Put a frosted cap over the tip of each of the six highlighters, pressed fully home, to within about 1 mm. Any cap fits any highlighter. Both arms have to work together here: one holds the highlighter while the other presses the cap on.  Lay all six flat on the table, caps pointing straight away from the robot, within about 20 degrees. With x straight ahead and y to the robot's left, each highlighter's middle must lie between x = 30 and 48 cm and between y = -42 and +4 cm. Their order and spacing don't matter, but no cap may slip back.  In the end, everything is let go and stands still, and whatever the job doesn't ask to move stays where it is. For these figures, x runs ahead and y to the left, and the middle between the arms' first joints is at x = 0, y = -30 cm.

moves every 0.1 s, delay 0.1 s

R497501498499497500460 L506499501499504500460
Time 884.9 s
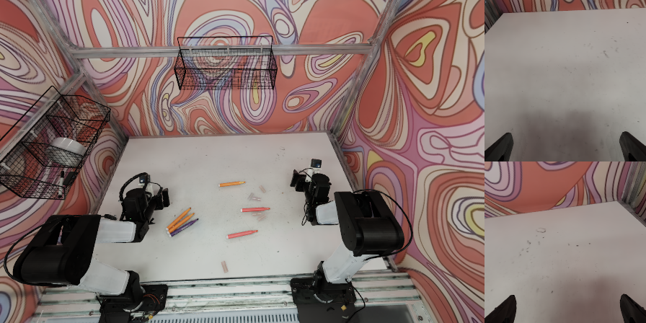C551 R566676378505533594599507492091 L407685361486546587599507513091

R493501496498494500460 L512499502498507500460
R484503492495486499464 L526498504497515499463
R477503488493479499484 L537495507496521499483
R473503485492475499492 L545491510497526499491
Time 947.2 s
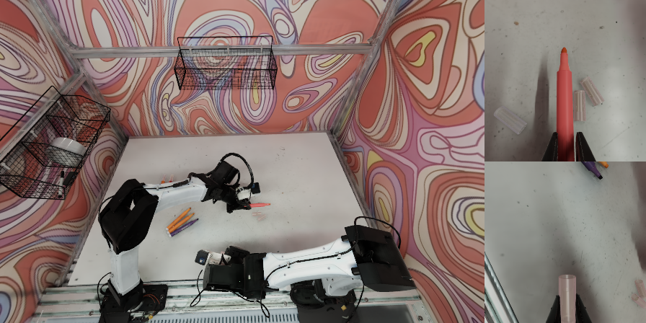C551 R487679299467578552530456585014 L504686342565576503509496400013

R501495541510478498490 L471488501502492499490
R499495540510477499490 L463487501503490498490
R499495541511477499490 L458485501503488498490
R499494541511476500490 L459483504505488497490
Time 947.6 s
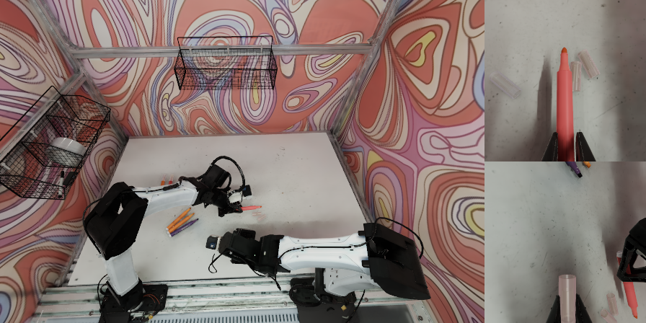C551 R492680313461576553516449585014 L493687339562578506517494402013

R498493541511475501490 L460484504505488496490
R498492541511475501490 L459486503505488497490
R496491540512474502490 L460487504505488497490
R494491540512473503490 L463487505505488497490
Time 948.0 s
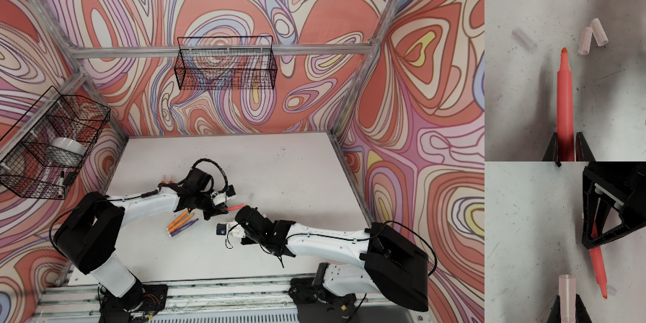C551 R496679328453571552502442581014 L480686338561578515529495405013

R494495537512474502490 L466488506505489497490
R493498537512473502490 L469484508504488498490
R491496539512472503490 L472480510504488498490
R489492537512474504490 L477478510504489499490
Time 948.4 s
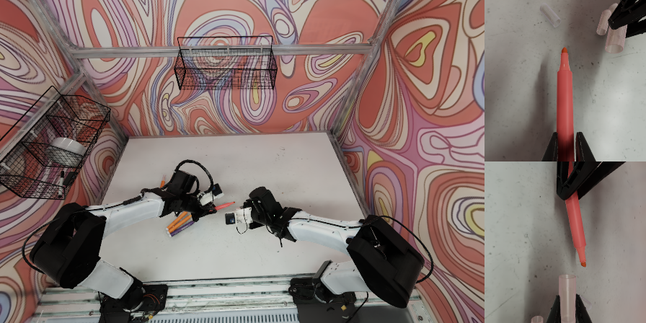C551 R498681339445569548489437577014 L471684339560577522539496408013

R484486536513475506490 L483483507503491499490
R481485530513477507490 L488490503501493500490
R483488526511479506490 L491493502500495500490
R486491522509482505490 L492493502500495500490
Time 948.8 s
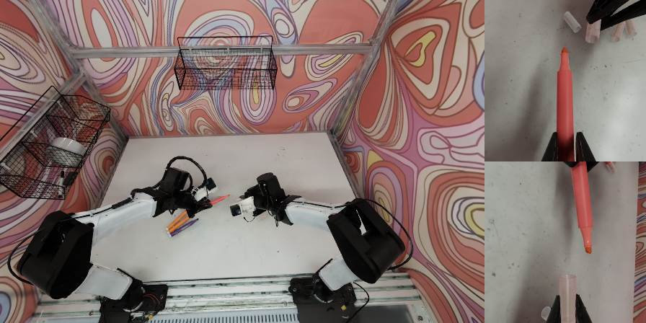C551 R497680350434562542477430568014 L467680342558576529547497412013

R488492518508485504490 L493492502501496500490
R489493515507488504490 L495491503502497500490
R490495513505489504490 L496491503503498499490
R491495513505490504490 L496490503503498499490
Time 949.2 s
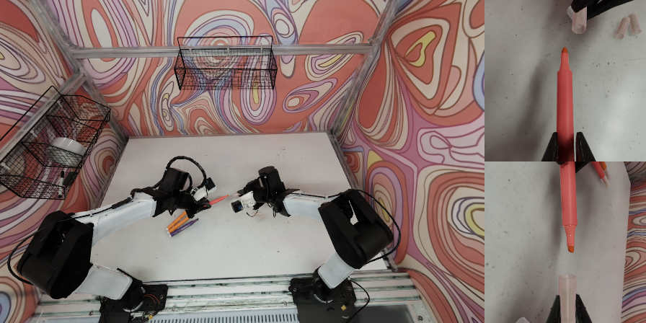C551 R495679354428559538472426561014 L466681342557577529549496413014

R491495514504491503490 L497490503503499499490
R492496513504492503490 L497490503503499499490
R492497512504492503490 L497491502503499499490
R495499509503494503490 L498495501
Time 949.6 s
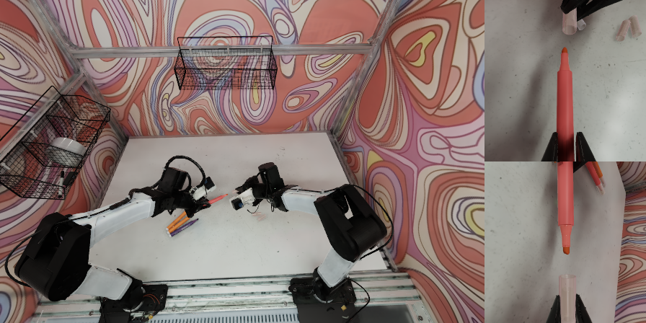C551 R493678357425556535470424557014 L465678342558576531550498413014

R496499507502495502490 L499498500
R496498506502496502490
R496498506501497502490 L499502499
R497499506501498502490 L499502499
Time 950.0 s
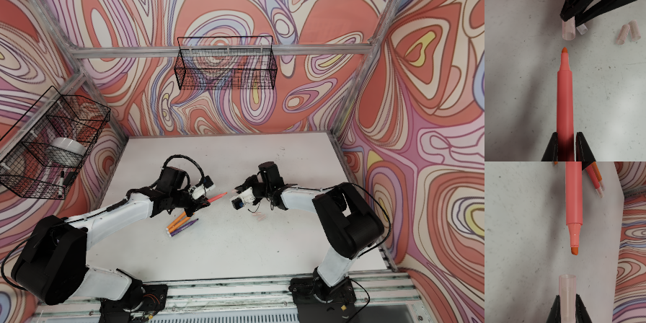C551 R493678357424555534469423556014 L465677343558575532550498413014

R497499506 L500502499
R498499505 L500502499
R499499503 L500502499
R499499501
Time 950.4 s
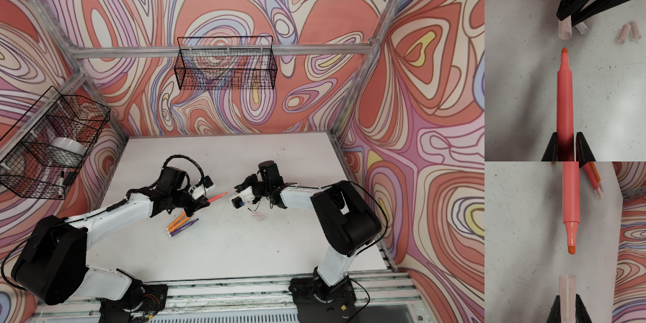C551 R492678359423554534469422555014 L465678343558575532550498413014

hold
hold
hold
hold
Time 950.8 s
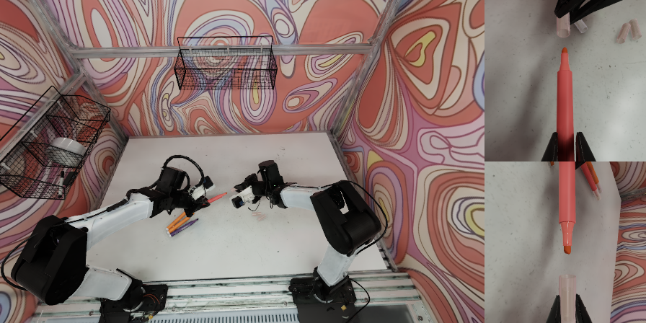C551 R492678359422554534470422554014 L465678343557575532550498413014

R498501499
R496500498
R492500496
R490500495
R488501494
R488501494
R489502494
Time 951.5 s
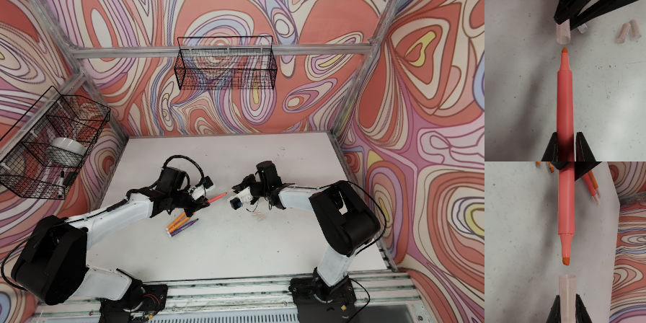C551 R489678357422553532469421553014 L465678343557575532550498413014

R489502495
R487501494
R486501493
R484501492
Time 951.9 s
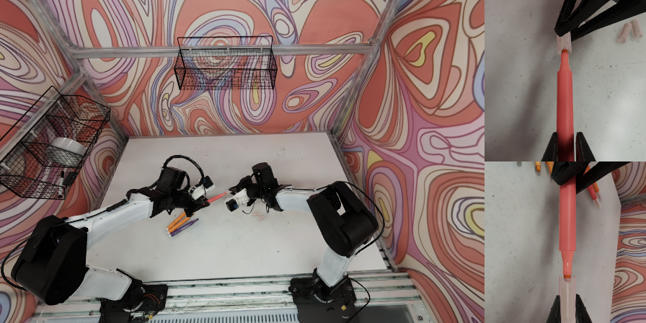C551 R486678355422554533469422554014 L465678343557576532551498414014

R483501491
R481501490
R479500488
R480500489
